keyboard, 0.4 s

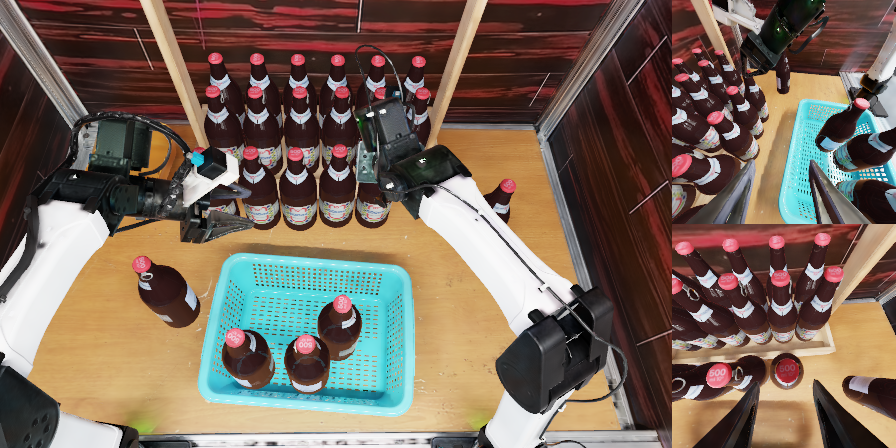R 106 618 477, 3 70 72, 100 0 -5, 56. L -123 591 349, 88 45 16, 18 -1 -98, 55. Camera 867, 3 88 48, 100 -3 0

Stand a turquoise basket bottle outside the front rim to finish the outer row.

R> a13 r20 s28 q14
